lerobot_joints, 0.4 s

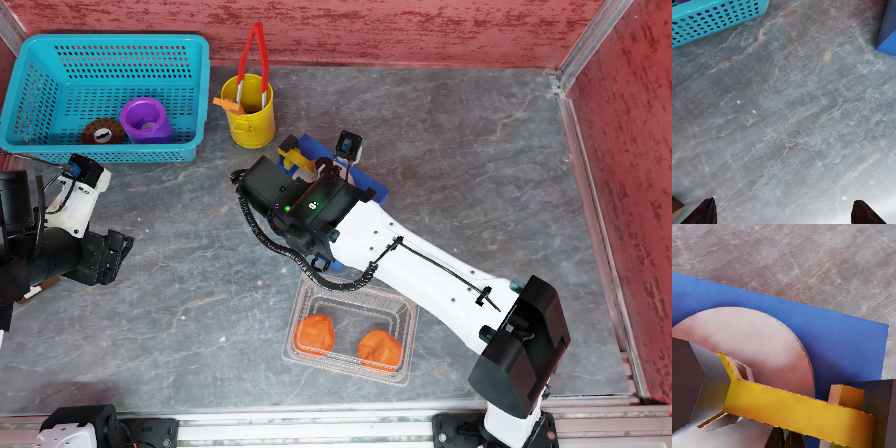R joints 51 112 100 -65 37 69, 343 -45 169, 58 -25 -77, -37 -93 2, 0. L joints 3 61 62 -58 13 19, 266 280 213, 53 -19 -82, -34 -94 -1, 62. Camera 13 2 851, 39 -6 -92, -2 -100 6
{"right_j1.pos": 50.9, "right_j2.pos": 112.0, "right_j3.pos": 100.1, "right_j4.pos": -65.2, "right_j5.pos": 36.9, "right_j6.pos": 68.6, "right_grip.pos": 0, "left_j1.pos": 3.1, "left_j2.pos": 60.7, "left_j3.pos": 62.2, "left_j4.pos": -58.1, "left_j5.pos": 13.1, "left_j6.pos": 18.8, "left_grip.pos": 69}

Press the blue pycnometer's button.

{"right_j1.pos": 55.1, "right_j2.pos": 109.0, "right_j3.pos": 99.0, "right_j4.pos": -67.6, "right_j5.pos": 37.3, "right_j6.pos": 70.9, "right_grip.pos": 0, "left_j1.pos": 3.1, "left_j2.pos": 60.7, "left_j3.pos": 62.2, "left_j4.pos": -58.1, "left_j5.pos": 13.1, "left_j6.pos": 18.8, "left_grip.pos": 70}
